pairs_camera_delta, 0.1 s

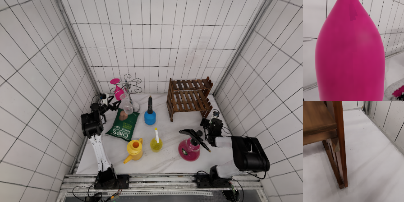R 449 147 937, 33 -37 87, 93 25 -25, 93. L -292 -14 1016, 65 -61 45, 75 41 -52, 93. Camera 894, 2 -65 -76

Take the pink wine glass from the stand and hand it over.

L: position x=+10 y=-8 z=+15 rotation rx=-1.7 ry=-0.8 rz=-1.4
